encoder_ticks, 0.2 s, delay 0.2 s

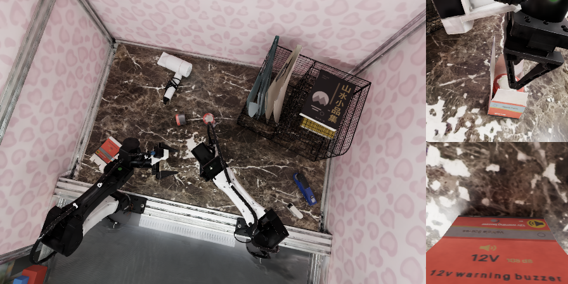R joints 50 100 73 -58 0 37, 215 -53 77, 4 6 -100, 22 -97 -5, 54. L joints -15 65 21 8 57 21, 212 97 130, 19 -93 -32, -95 -26 19, 86. Camera 159 -73 1068, 17 4 -98, 20 -98 0
2611,3184,2883,1386,2046,2469,54,1875,2782,2282,2143,2702,2282,86

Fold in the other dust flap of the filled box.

2620,3134,2882,1369,2057,2475,53,1875,2782,2282,2143,2702,2282,85
